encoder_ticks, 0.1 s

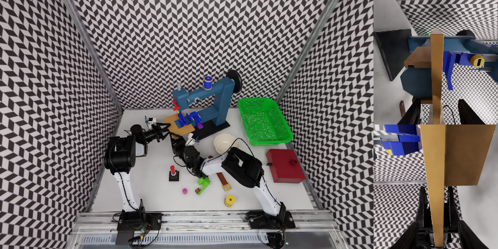R joints 57 130 71 60 23 90, 379 160 153, 83 56 1, 0 1 -100, 56. L joints 4 118 51 67 67 -89, 445 181 155, 46 -89 0, 0 0 100, 46. Camera -120 72 884, 63 1 -78, -1 -100 -2
2700,3524,2857,2734,2309,3072,56,2092,3391,2627,2815,2809,1032,46

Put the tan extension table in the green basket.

2700,3524,2857,2734,2309,3072,55,2084,3394,2636,2804,2806,1042,45
